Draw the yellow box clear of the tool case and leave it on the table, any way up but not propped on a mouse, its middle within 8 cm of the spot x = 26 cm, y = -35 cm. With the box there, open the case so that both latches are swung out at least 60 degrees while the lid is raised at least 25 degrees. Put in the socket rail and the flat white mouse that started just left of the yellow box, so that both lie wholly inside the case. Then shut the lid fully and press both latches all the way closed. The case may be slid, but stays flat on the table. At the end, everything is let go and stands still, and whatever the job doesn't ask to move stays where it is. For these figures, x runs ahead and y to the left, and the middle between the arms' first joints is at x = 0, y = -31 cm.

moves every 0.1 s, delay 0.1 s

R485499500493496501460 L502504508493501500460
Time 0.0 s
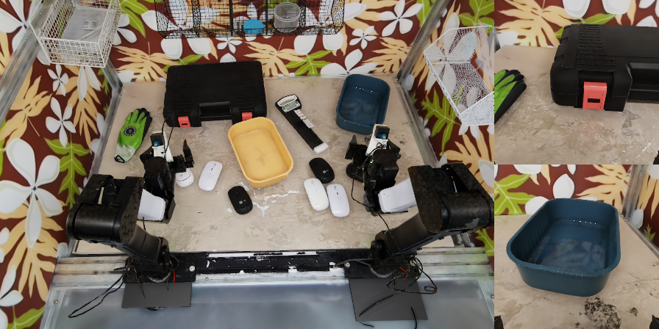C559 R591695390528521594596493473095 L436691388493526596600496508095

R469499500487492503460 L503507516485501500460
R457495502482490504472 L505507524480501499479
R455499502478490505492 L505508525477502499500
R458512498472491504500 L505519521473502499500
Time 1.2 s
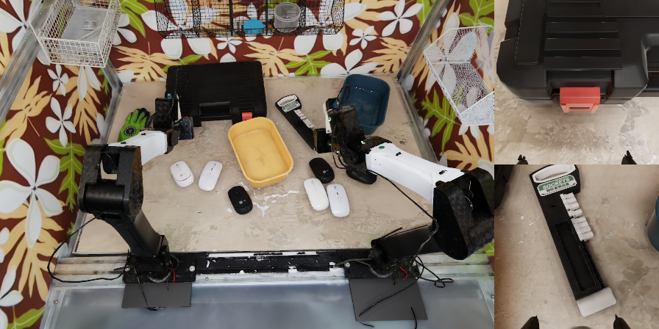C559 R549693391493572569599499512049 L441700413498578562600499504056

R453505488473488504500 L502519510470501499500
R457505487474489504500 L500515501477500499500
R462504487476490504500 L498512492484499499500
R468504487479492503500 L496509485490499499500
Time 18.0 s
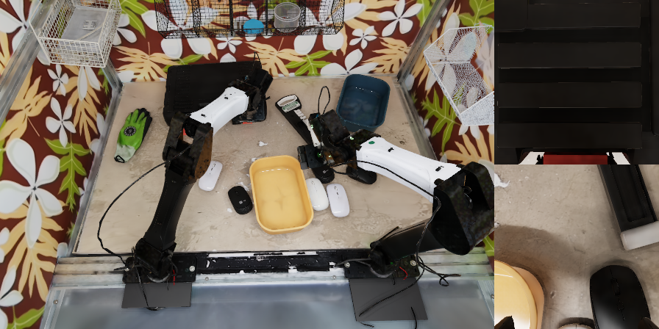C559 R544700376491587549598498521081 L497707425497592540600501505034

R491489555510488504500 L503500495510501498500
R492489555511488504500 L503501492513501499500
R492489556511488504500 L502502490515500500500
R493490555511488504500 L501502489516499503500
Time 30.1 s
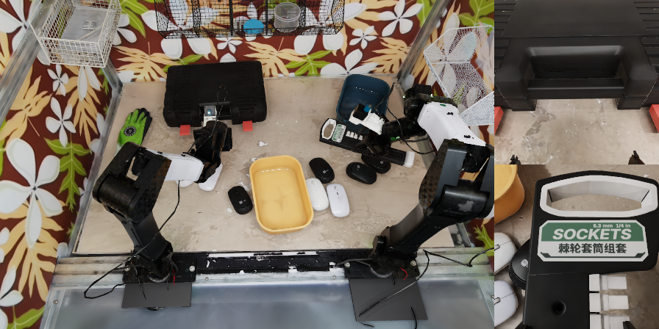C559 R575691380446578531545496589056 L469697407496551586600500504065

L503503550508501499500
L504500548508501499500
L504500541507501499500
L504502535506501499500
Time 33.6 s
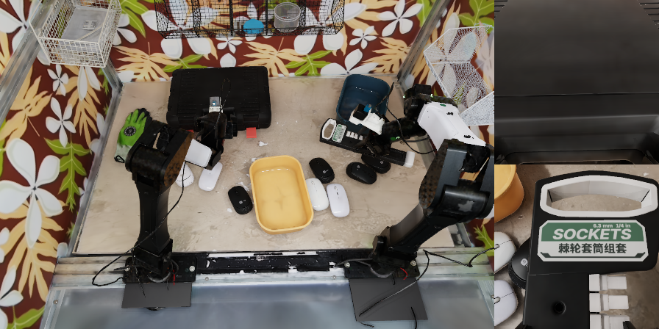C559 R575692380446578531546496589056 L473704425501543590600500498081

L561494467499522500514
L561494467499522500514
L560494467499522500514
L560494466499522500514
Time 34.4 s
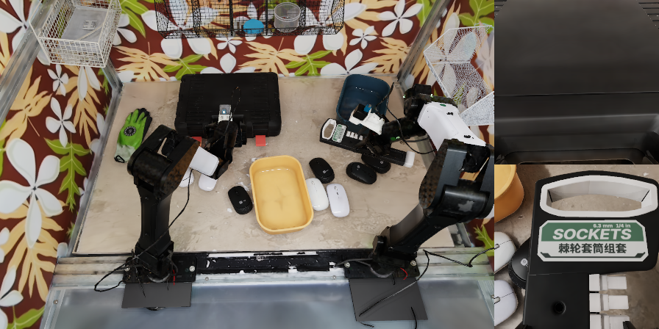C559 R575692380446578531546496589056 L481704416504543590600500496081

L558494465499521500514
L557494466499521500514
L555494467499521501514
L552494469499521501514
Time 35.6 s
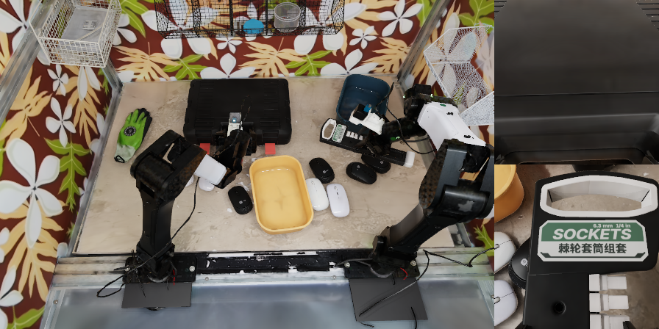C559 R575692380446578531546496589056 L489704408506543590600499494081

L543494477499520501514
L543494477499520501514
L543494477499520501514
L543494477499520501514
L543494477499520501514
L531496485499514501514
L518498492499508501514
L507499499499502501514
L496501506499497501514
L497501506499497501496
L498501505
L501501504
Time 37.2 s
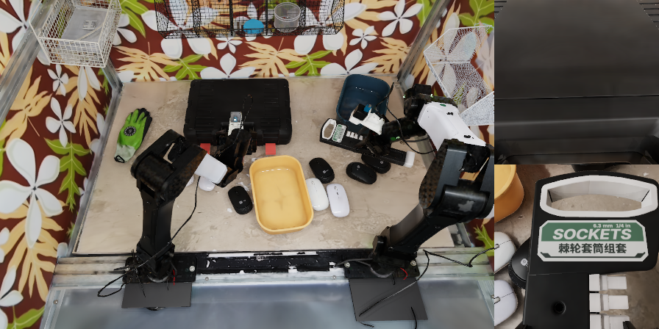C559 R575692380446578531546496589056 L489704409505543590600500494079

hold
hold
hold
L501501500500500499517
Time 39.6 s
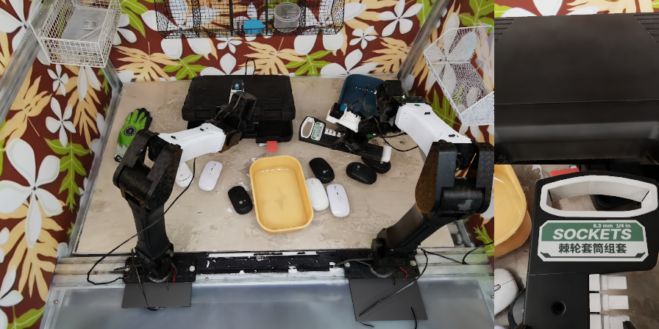C559 R559692384443576530539493592056 L490685416503559581600501495079

R470504515505500499490 L498429528514500497515
R474505512504499499490 L498433526514500497515
R481506510 L498441524514500497515
R479506513503501499490 L498448524512499497515
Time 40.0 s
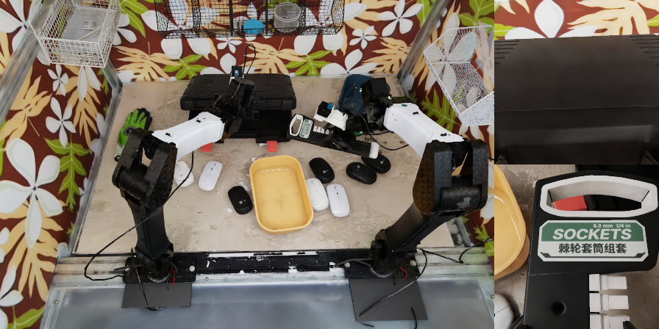C559 R551692386442575531537490593056 L490677420504558581600502494080

R470506517504501499490 L499446529511500497515
R468504516505499500490 L499446530511500497515
R466502519506499500490 L499449532511500497515
R466498524508500500490 L500454532510500497514
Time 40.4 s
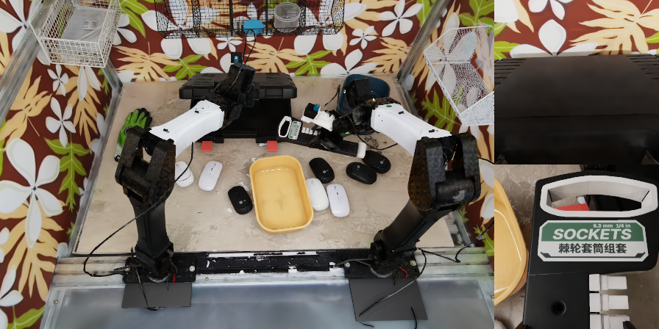C559 R542695387442576529534490593056 L490669425503557582600502495081

R469496524509501500490 L500459529509501497514
R465495524509500501490 L500463530508501497514
R464494525509500501490 L500468529507501497514
R468494525509501501490 L500472526506501497514
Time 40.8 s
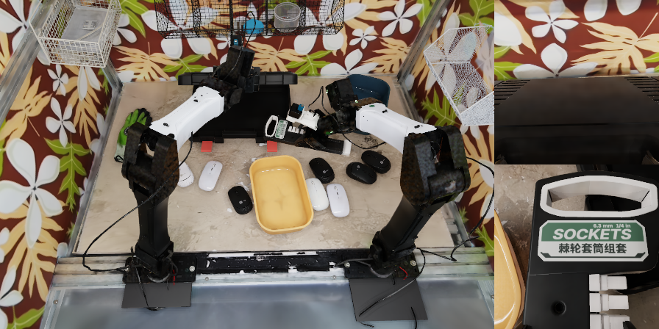C559 R532697391441575530532487594056 L490660433503556583600502495081

R465494525509500501490 L500477525505501498513
R467494524509500501490 L500481523504500498513
R467493524509500501490 L500483522504500498513
R477493520508501501490 L500488516504500498513
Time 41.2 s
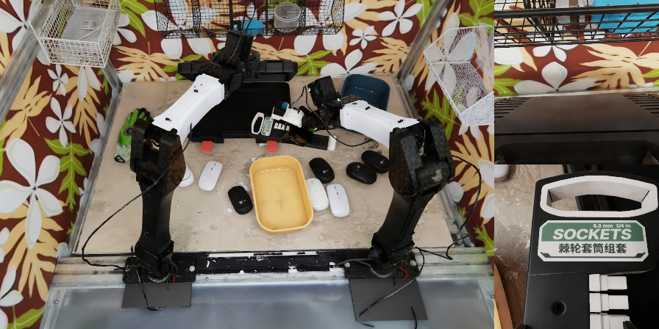C559 R521697395441574531529484594056 L491654439503554584600501495082

R480493518508501501490 L500491513503500498513
R483493518507501501490 L500492513503500498513
R481493518508501502490 L500492514503500498512
R482493516507501502490 L500493513503500498512
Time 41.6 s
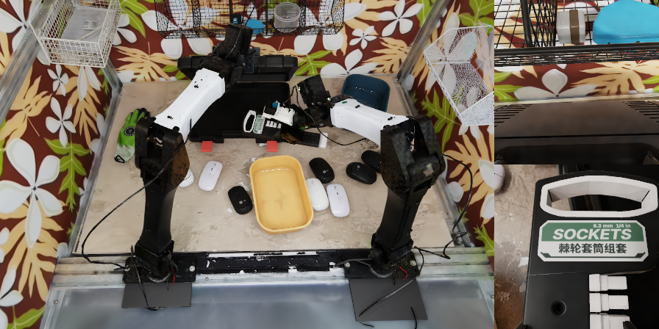C559 R516698398440574532528482594056 L491652442503554584600501495082

R484493514507501502490 L500494511503500498512
R485492515507501502490 L501494511503500498512
R486492515507501502490 L501494510503500498512
R486492514507501501490 L500494511503500498512
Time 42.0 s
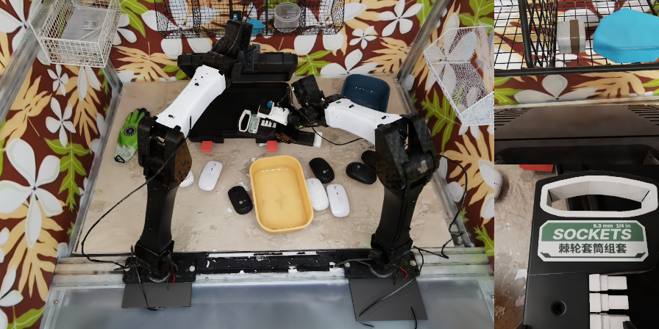C559 R512698399440573532527481594056 L491651444503555584600501495083

R486492514507501501490 L501495510503500498512
R489492513506501502490 L500495509503500498512
R492492512506501502490 L500497507503500498512
R494493511506502502490 L500497507503500498512
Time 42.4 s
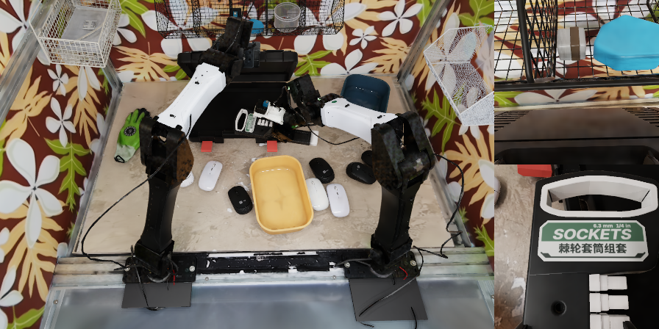C559 R510698400440573532526480594056 L491651445503555584600501495083

R494492511506502502490 L500497506503500498512
R495492511506501502490 L500497507503500498512
R495493510505501501490 L500497506503500498512
R495494509505501501490 L500497506503500498512
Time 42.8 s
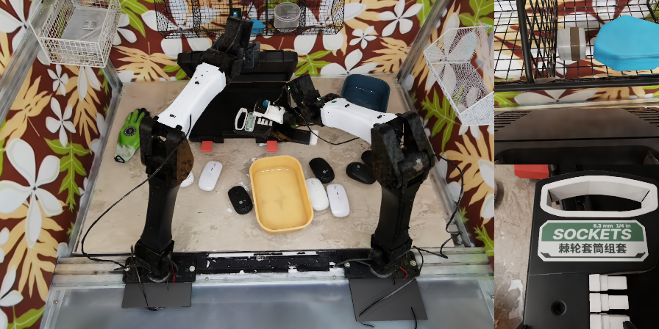C559 R510698401440572534527479594056 L491650445503555584600501495083

R496495507503501501490 L500498505503500498512
R498497504 L500499504502500498512
R499498502 L500501502501500499512
L500502500500500499512
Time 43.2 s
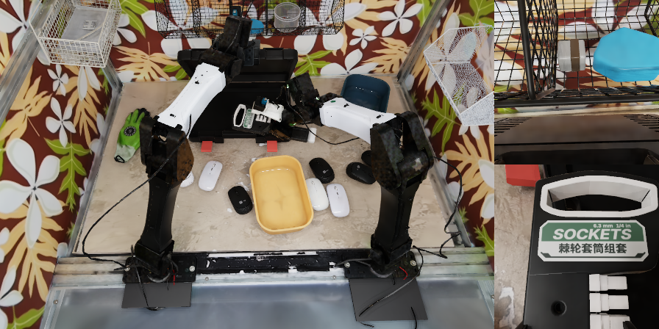C559 R508696403439571537528476593056 L491649446504552585600501495083

L500503499499499499511
L499504498498499499511
L499505498498499499511
L499505498498499500511
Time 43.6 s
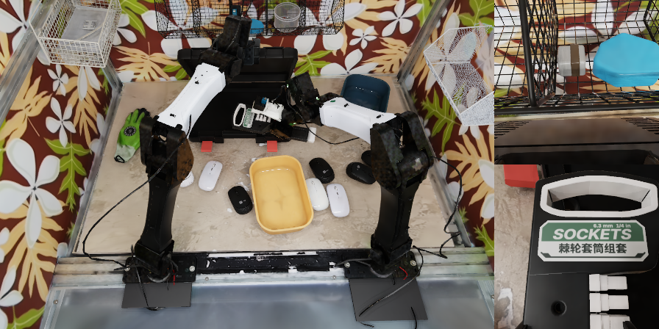C559 R508696403439570537528475593056 L491649447504551586600501495084

L500505498498500500511
L499505498498500500511
L499505498498499500511
L500504498498500500511
L499505498498500500511
L499505498498499500511
L500504498498500500511
R490504509502500499490 L500503498498500500511
R479507519504500499490 L500502499498500500511
R481507517504500499490 L500502499498499500511
R479508520505500499490 L500500500498500500511
R478505524506501499490 L500499500498500500511
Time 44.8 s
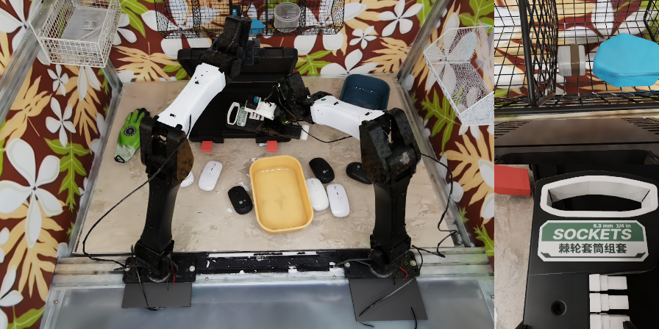C559 R503699407440571537527474593056 L491649447504551586600501495084

R473504533508501499490 L500499500498500500511
R472507534508501499490 L500499500498500500511
R479512533507501499490 L500500499498500500511
R486514534506502499490 L500500499499500500511
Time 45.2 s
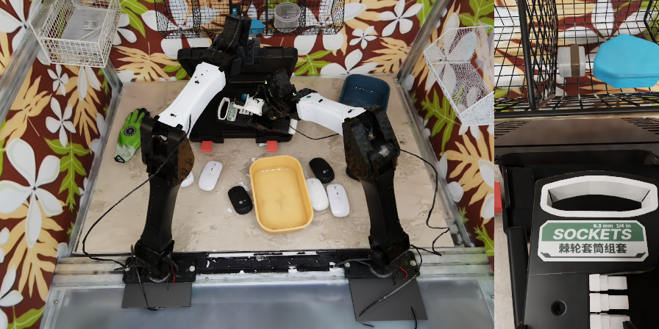C559 R494702416440569541526468591056 L491648447504551586600501495084

R492515534506502500490 L500500499499499500511
R493514534505502500490 L500500499499499500511
R496515531504502500490 L500500499499500500511
R497515526503502500490 L500500499499500499511
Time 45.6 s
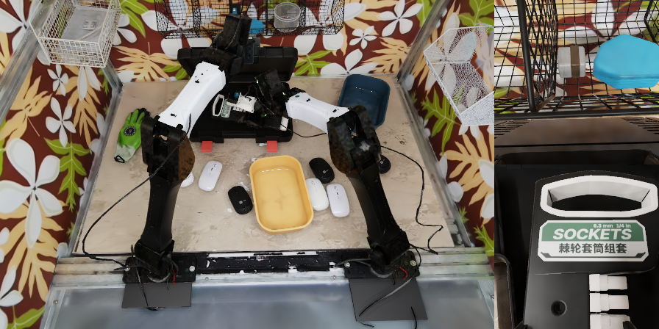C559 R489707425441567544527465590056 L491648447504551586600501495084

R502512517 L500500498499500499511
R504512514500502499490 L500500499499500500511
R504510513499502499490 L500499499500500500511
R504509513 L500499499500500500511
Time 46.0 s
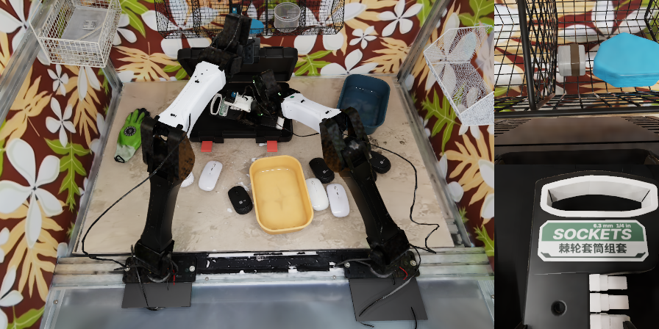C559 R486712430441567545528465589056 L491649447504552585600500495084

R505511511498502498490 L500500500500500500511
R506511507498502498490 L500499500500500500511
R506511506497502499490 L500499500500500500511
R507512504497502499490 L500499500500500500511
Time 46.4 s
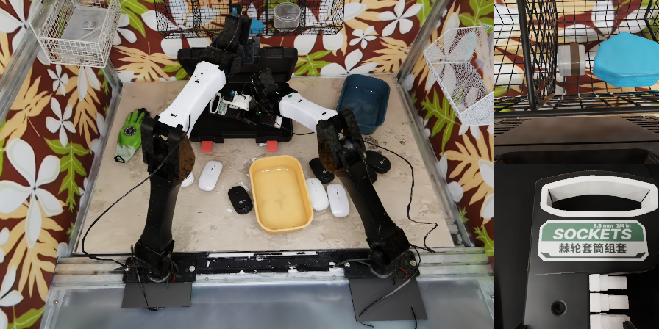C559 R486713433441567545528465590056 L491649447504552585600500495084

R506512505496502500490 L500499500500500500511
R506512505496502500490 L500499500501500500511
R506509504497501500490 L500499500501500500511
R506505502 L500499500501500500511
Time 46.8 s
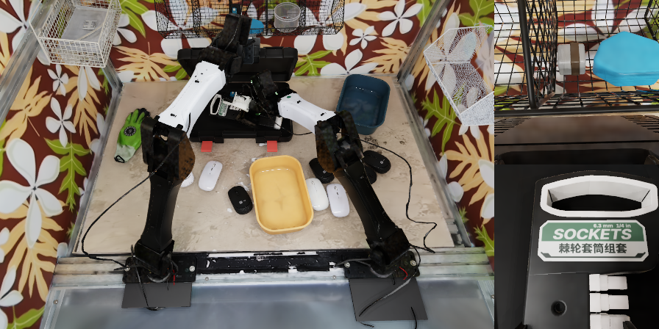C559 R486716433442569544529467590056 L491649447504553585600500495084

R506503502 L501500500501500500511
R505501502 L501500500501500500511
R504501502 L501500500501500500511
R504501502 L501500500500500500511
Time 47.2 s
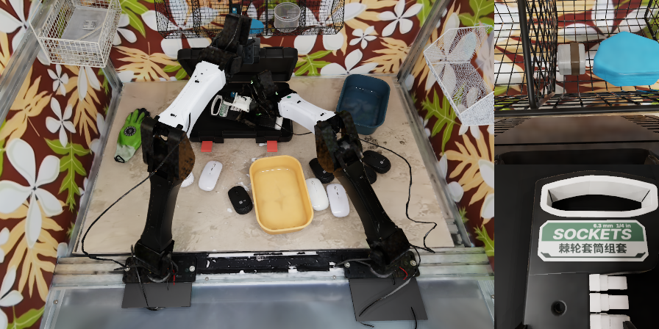C559 R487717433442569543529468590056 L491649447504553585600500495084

R502501501 L501500500500500500511
L501500500500500500511
L501499500500500500511
R499501499 L501500500500500500511
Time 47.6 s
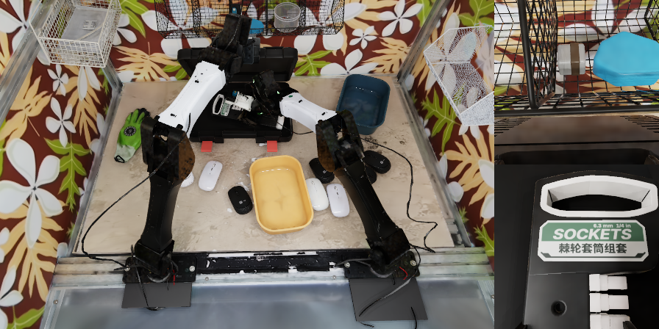C559 R488717434442569543529469590056 L491649447504553585600500495084

L501500500500500500511
L500500500500500500511
L500499500500500500511
R499500500500500500520 L500500500500500500511
R500500500500500500520 L501499500500500500511
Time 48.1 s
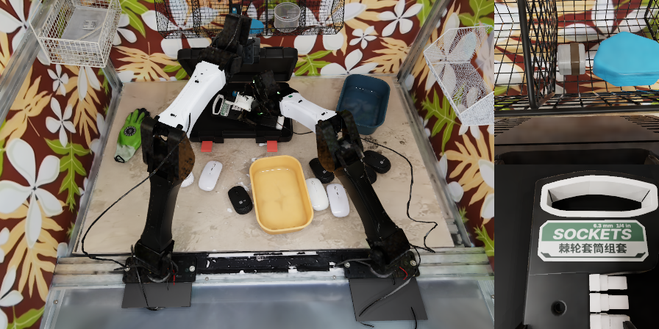C559 R487717434442569543529469590057 L491649447504553585600500495084

R500500500500500500516 L501499500500500500511
R500506496 L500499500500500500511
R500506496 L500500500500500500511
R500506496 L501499500500500500511
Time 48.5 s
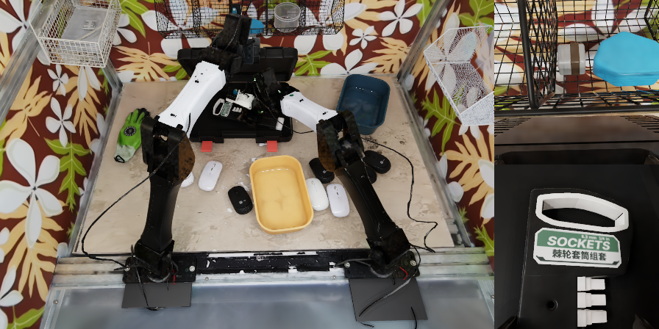C559 R488716435441568544530468590074 L491649447504553585600500495084

R500506496 L500499500501500500511
R500506496 L500499500500500500511
R503493489501500499500 L500500500500500500511
R506480482504499499500 L500499500501500500511
R510468472504498498500 L500500500500500500511
R511461462501496497500 L500500500500500500511
R511461453495497498500 L500500500500500500511
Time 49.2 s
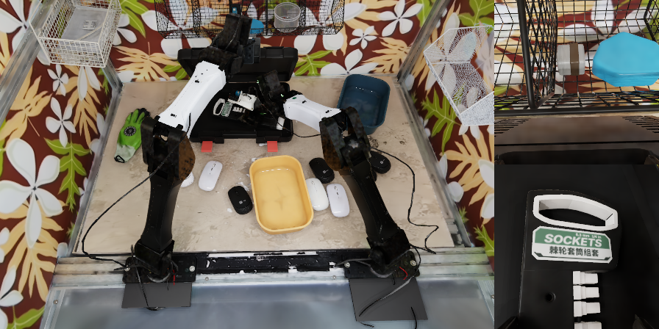C559 R491713433442565549531462587074 L491648447504552585600500495084

R508460456496499501500 L500500500500500500510
R507467470497507506500 L500500500500500500510
R506475479496515509500 L500500500500500500510
R504479489497521512500 L500500500500500500510
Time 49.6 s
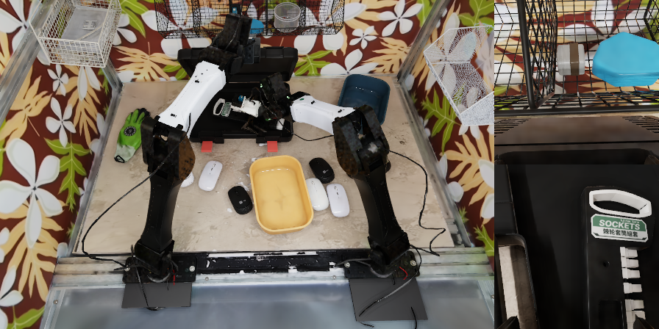C559 R494707419443569544532469590074 L491648447504552585600500495084

R503483491496523512500 L500500500500500500510
R502482494496525513500 L500500500500500500510
R502482495497526513500 L500500500500500500510
R503481496497527513500 L500500500500500500510
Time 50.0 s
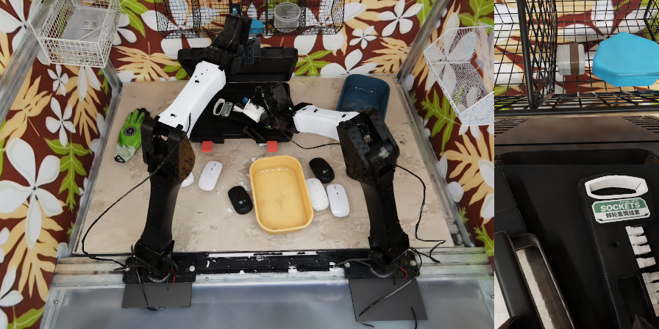C559 R495709413447569549552481583074 L491648447504552585600500495084

R503476499499528514500 L500500500500500500510
R499468502500529515500 L500500500500500500510
R496464501501530515500 L500500500500500500510
R488464497499530514500 L500500500500500500510
